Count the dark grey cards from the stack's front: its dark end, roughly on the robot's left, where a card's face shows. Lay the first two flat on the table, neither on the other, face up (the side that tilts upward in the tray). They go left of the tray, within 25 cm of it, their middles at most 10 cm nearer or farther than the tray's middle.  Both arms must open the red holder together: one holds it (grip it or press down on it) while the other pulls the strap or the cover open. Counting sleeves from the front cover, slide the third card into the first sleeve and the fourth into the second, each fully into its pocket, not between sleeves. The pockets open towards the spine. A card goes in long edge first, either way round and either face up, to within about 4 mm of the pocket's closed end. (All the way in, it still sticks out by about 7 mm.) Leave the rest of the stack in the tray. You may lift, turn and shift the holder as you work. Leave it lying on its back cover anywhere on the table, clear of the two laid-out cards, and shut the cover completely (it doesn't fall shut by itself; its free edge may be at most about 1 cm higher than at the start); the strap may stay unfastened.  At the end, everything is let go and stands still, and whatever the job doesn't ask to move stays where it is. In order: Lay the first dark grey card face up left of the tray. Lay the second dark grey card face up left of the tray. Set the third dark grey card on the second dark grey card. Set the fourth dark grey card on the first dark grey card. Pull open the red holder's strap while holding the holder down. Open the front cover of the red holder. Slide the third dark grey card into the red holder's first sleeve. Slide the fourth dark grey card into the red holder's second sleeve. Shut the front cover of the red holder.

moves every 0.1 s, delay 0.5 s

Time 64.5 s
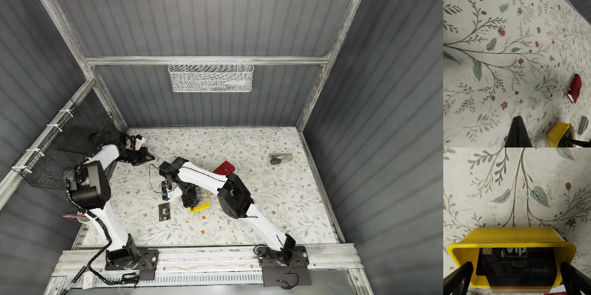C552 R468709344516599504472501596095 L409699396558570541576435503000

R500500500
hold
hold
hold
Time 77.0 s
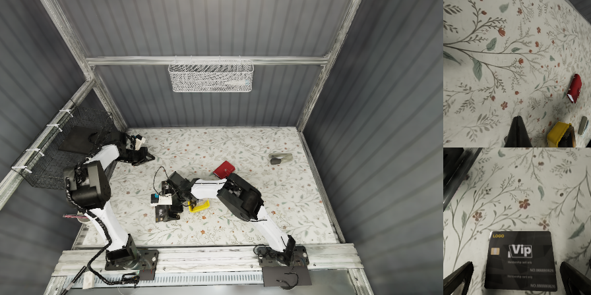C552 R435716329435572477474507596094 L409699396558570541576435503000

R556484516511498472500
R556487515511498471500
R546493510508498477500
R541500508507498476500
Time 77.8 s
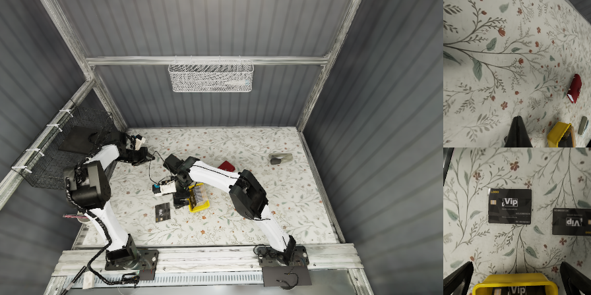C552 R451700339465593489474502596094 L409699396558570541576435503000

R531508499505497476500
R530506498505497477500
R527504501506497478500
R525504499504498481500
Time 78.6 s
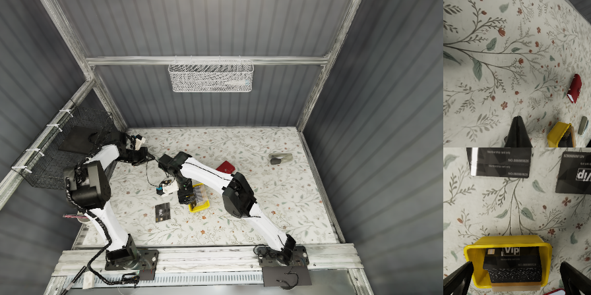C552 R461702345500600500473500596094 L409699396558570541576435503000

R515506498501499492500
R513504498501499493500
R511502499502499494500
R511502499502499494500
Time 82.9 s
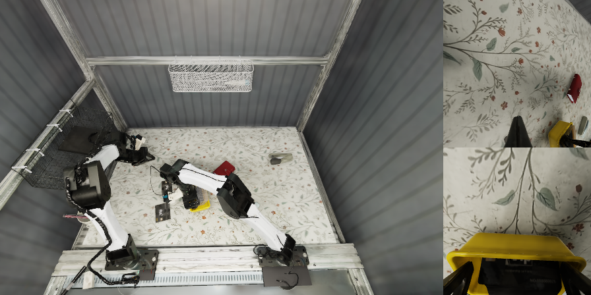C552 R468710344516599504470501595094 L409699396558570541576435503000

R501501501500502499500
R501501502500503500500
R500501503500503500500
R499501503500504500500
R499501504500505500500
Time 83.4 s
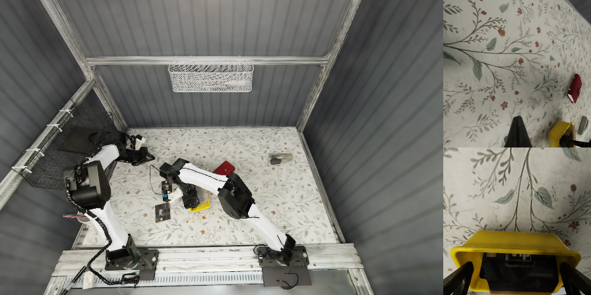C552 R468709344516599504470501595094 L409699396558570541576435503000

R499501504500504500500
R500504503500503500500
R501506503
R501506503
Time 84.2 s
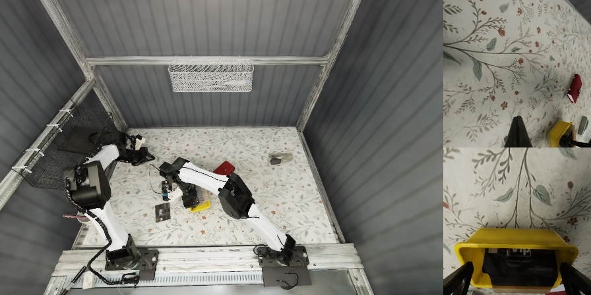C552 R468708344516599504473500596094 L409699396558570541576435503000

R499505499
R499504499
R499503499
hold
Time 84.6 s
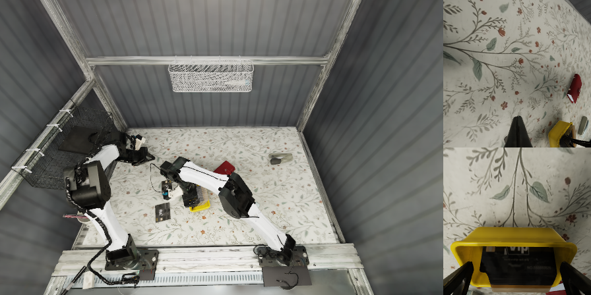C552 R469708344516599504474500597094 L409699396558570541576435503000

hold
hold
hold
R500501499
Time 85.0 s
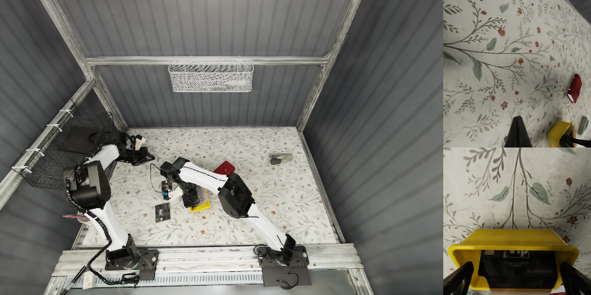C552 R468709345516599504474500597094 L409699396558570541576435503000

R501501500
R501502500
R501503500
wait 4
R501499501
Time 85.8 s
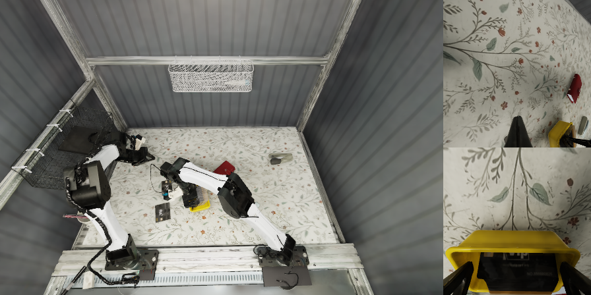C552 R468710345516599504474501597094 L409699396558570541576435503000

hold
hold
R501499501
R501499501
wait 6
R500499500500500500495
R500499500500500500495
R500499500500500500495
R500499500500500500495
R500499500500500500495
R500499500500500500495
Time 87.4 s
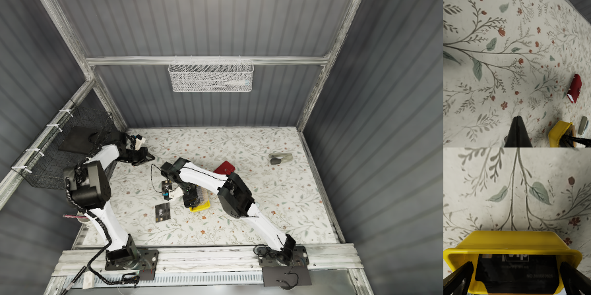C552 R469710345516599504475501597093 L409699396558570541576435503000

R500499500500500500495
R500499500500500500495
R500499500500500500495
R500499500500500500508
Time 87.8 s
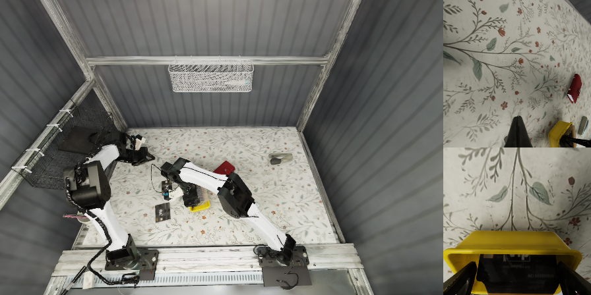C552 R469710345516599504475501597086 L409699396558570541576435503000

hold
hold
hold
R501491501
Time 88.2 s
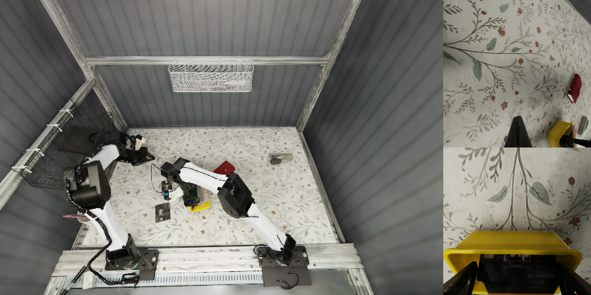C552 R469710345516599504475501597085 L409699396558570541576435503000

R503482501500500501500
R502470501498500506500
R502463500497500511500
R496461499496500519500
R489461497496500525500
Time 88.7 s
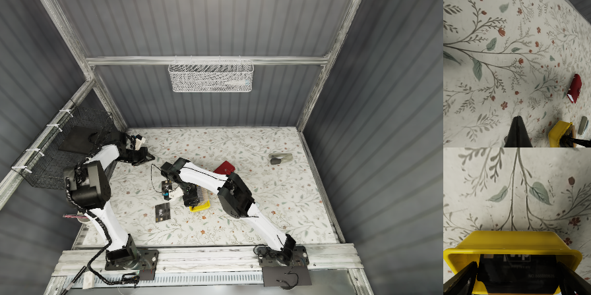C552 R469710345516599503475501597085 L409699396558570541576435503000

R480469498495499529500
R471478500495499532500
R462488512495499530500
R455493522496499529500
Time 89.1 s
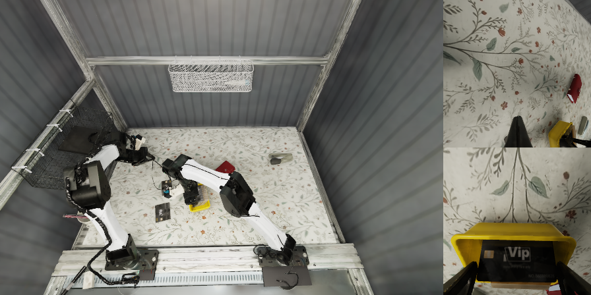C552 R470706345513599500476503597085 L409699396558570541576435503000

R452494528498499527500
R452502531497499526500
R453508530496498524500
R455507530496498523500
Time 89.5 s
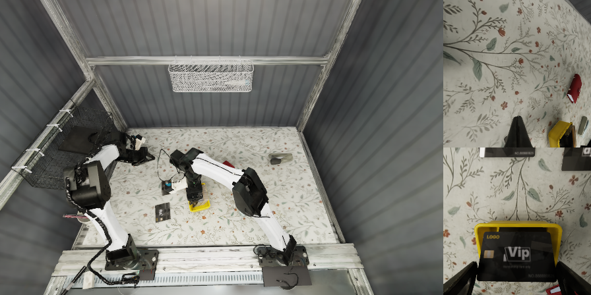C552 R470699345492599493477505597085 L409699396558570541576435503000

R452505529496498525500
R453502525497498525500
R455502521497498524500
R465498514498498519500
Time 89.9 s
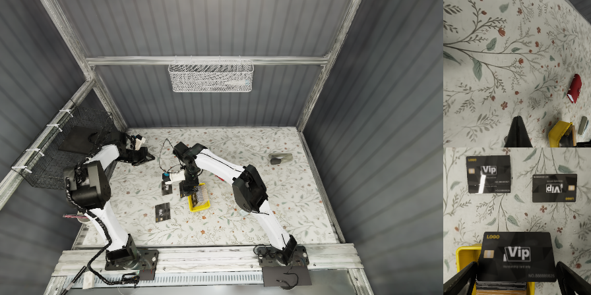C552 R460699353470595489477504597085 L409699396558570541576435503000

R467497507498499516500
R470496502499500515500
R469497500499500514500
R472500499499500513500
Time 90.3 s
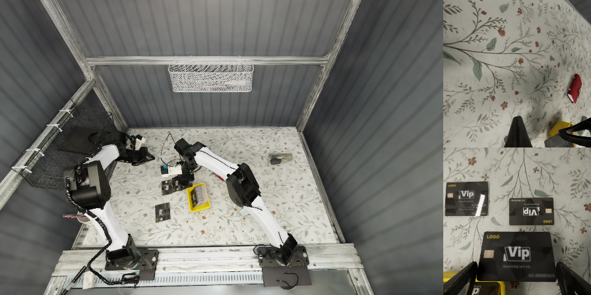C552 R450705361454587485477505597085 L409699396558570541576435503000

R475502499498500511500
R477505497498500510500
R477506495498499509500
R478505494498499509500
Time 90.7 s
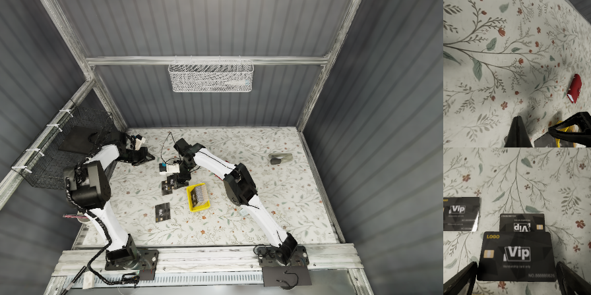C552 R443706364444581483476504597085 L409699396558570541576435503000

R478504494498499509500
R481503494498499508500
R484502495498499507500
R486502496498499505500
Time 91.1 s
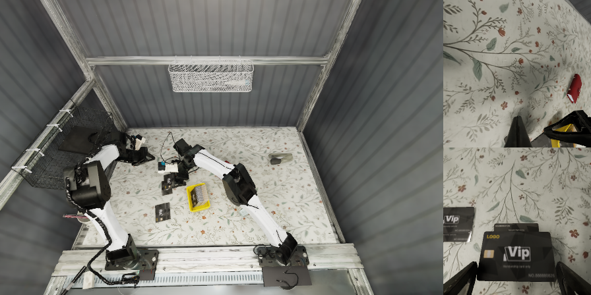C552 R440707365439577483477503597085 L409699396558570541576435503000

R487502496499499505500
R488502496499500504500
R488498496499500505500
R489498496499499504500
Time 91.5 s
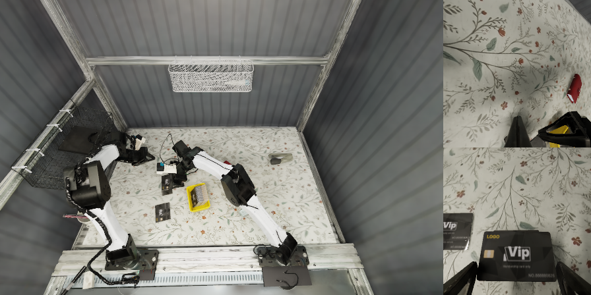C552 R437708364436575483476502597085 L409699396558570541576435503000

R493500498499499503500
R497501500
R498499502
R499496502
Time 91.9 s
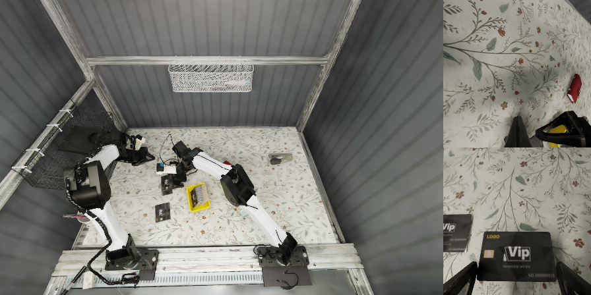C552 R435709364435574482477503597085 L409699396558570541576435503000

R500497502
R500497502
R500497502
R501497502
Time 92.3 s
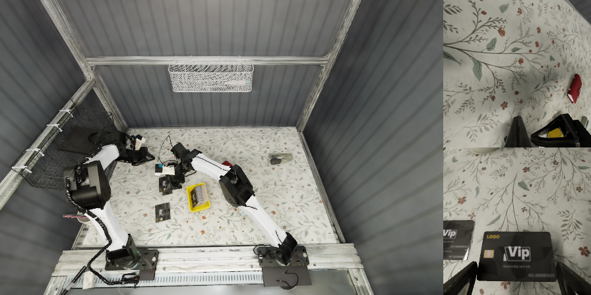C552 R434710363433572480476504597085 L409699396558570541576435503000

R501499501
hold
hold
R515489491502500492500
R529478483504500485500
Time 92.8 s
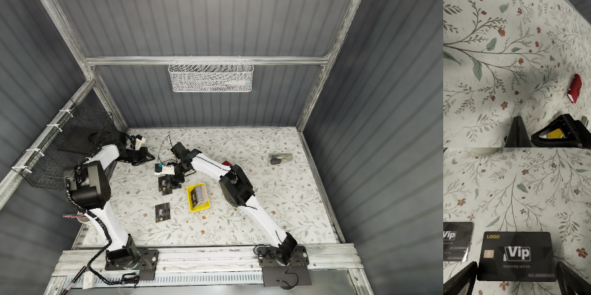C552 R433709363433572481476503597085 L409699396558570541576435503000

R542466478507500479500
R548452474510499477500
R549452474511499476500
R551464475510499474500
R544481482507500478500
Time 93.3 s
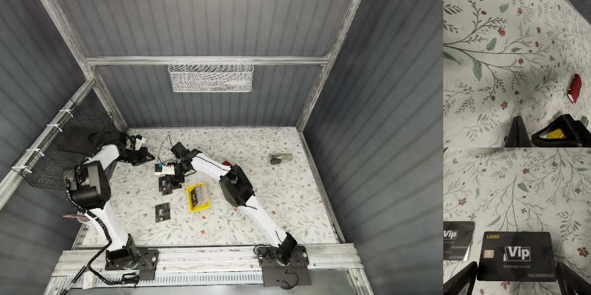C552 R435710362435573480476505597085 L409699396558570541576435503000

R544492485508500476500
R545495486509499474500
R549495484510499472500
R550493483511498471500
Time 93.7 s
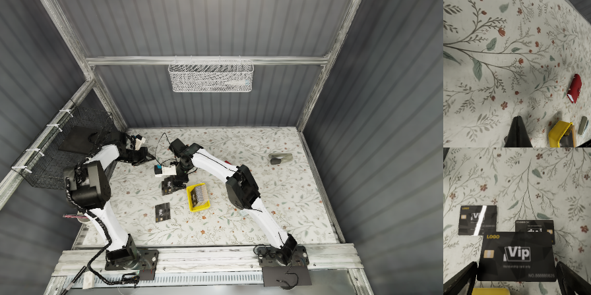C552 R446696354453587485476504597085 L409699396558570541576435503000

R549494487512498472500
R549498491511499472500
R544505497510500473500
R540509500509500473500
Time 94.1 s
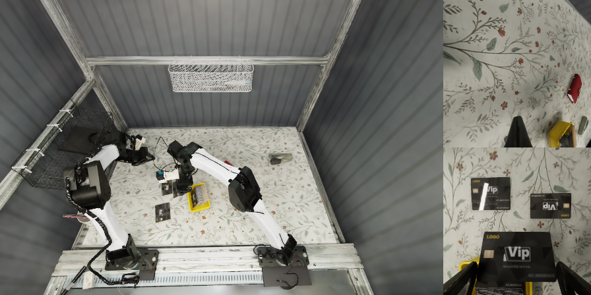C552 R455697350471595487477506597085 L409699396558570541576435503000

R531513501507500478500
R522517501505500483500
R516521500504500487500
R512521499503500489500
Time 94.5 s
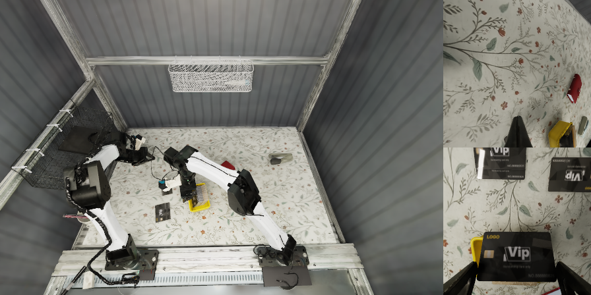C552 R464697346493600495475503597085 L409699396558570541576435503000

R510521498502500490500
R507520499502500492500
R507519498502500492500
R506517499502500493500
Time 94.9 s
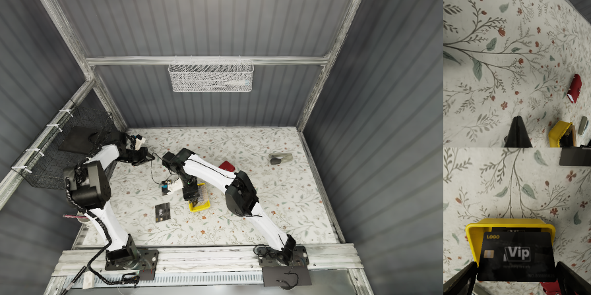C552 R468699346507600501475501597085 L409699396558570541576435503000

R506515498502500494500
R506515498501500494500
R505515497501499494500
R504515497501499495500
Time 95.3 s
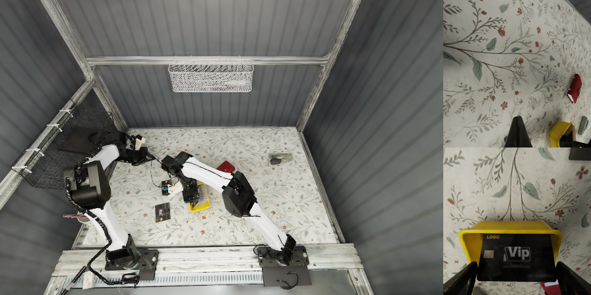C552 R468704346511599502475501597085 L409699396558570541576435503000

R504515497501499495500
R505512497501499495500
R506510497501500495500
R506509497501500495500
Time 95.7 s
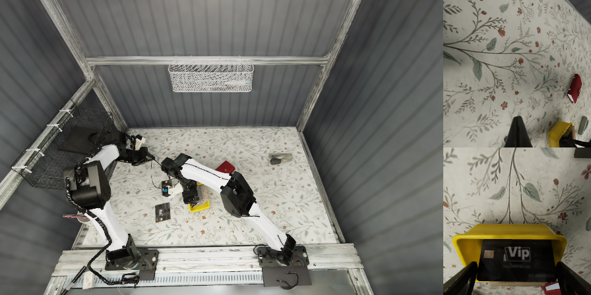C552 R468706346512599502476501597085 L409699396558570541576435503000

R506509497501499495500
R507509497501499495500
R507509497501499495500
R506507498501499495500
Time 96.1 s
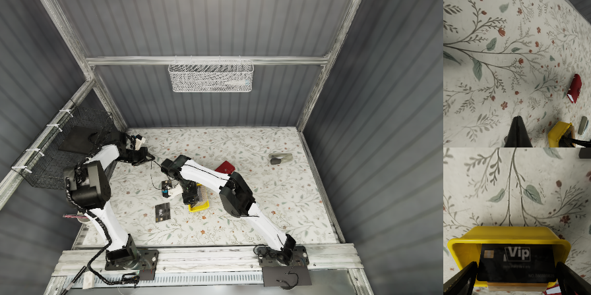C552 R468708346513599502476501597085 L409699396558570541576435503000

R505503500501500496500
R505502500
R505501501
R505500500
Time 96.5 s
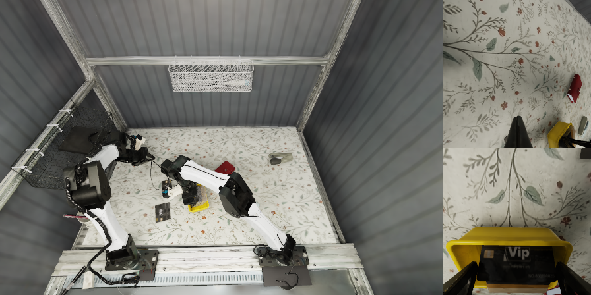C552 R468709345513599502476501597085 L409699396558570541576435503000

R504500500
R504500500
R504500500
R504500500
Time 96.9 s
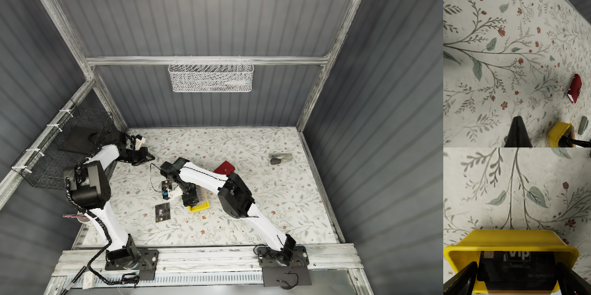C552 R468710345515599504475500597085 L409699396558570541576435503000

R503499499
R503499499
R502499499
hold
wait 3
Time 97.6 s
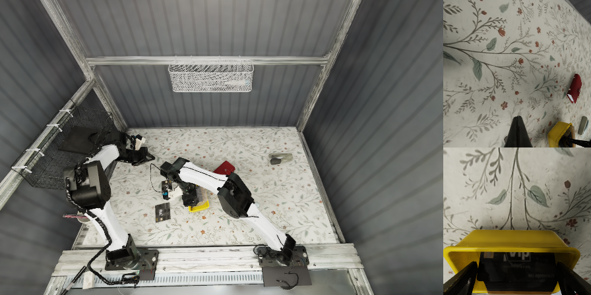C552 R468710345516599503475501597085 L409699396558570541576435503000

R499499500500500501514
R499499500500500501510
R499500500500500501505
R497500501
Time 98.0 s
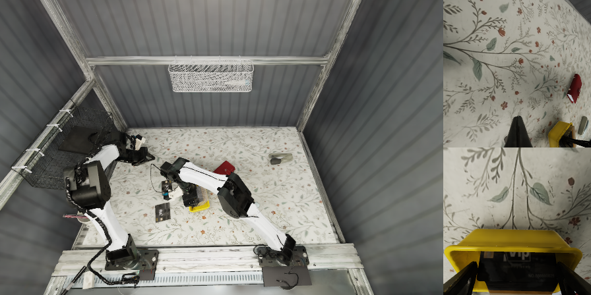C552 R468710345517599503475501597085 L409699396558570541576435503000

R497500501
R497500501
R497500501
R497500501
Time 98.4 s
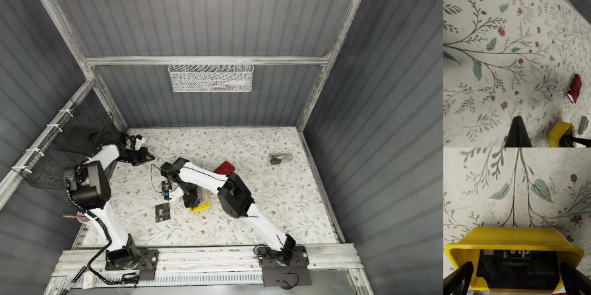C552 R469710344518598503475501597095 L409699396558570541576435503000

R497500500
R498500500
hold
hold
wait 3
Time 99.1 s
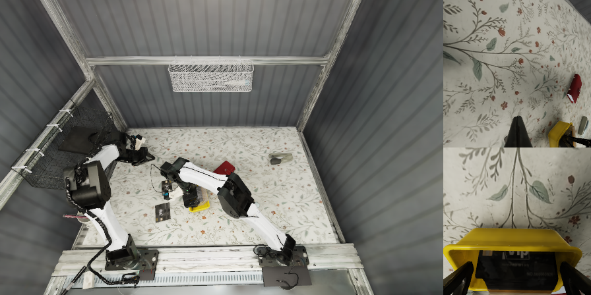C552 R469710345517598504475501597094 L409699396558570541576435503000

R499499499
R499499499
R499499498
R499499499
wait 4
R500499499
